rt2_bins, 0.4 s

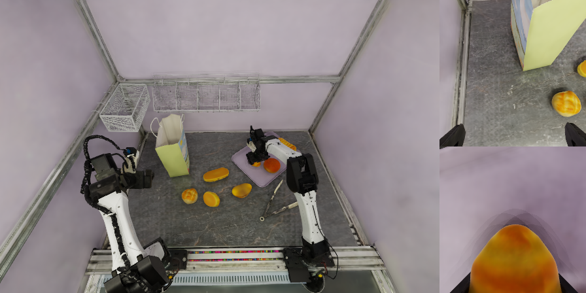R 497 -146 22, 24 9 -97, 36 -93 0, 63. L 264 387 266, 66 -3 -75, -6 -100 -1, 96. Camera -114 68 900, 64 -1 -77, -2 -100 0

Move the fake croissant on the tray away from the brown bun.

0 116 150 150 129 126 154 121 128 128 128 128 128 128 0
